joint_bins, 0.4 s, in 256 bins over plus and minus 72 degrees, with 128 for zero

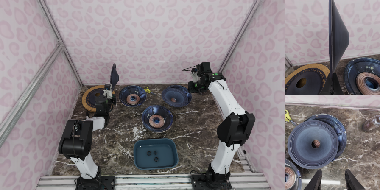R joints 4 111 112 -61 1 1, 481 -270 232, 49 3 -87, 7 -100 1, 37. L joints -6 100 46 49 -1 5, 503 260 204, 99 -8 -10, -9 -99 -9, 2. Camera -118 65 906, 64 -1 -77, -2 -100 0

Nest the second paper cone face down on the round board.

128 128 128 128 128 128 110 133 130 129 128 126 73 0
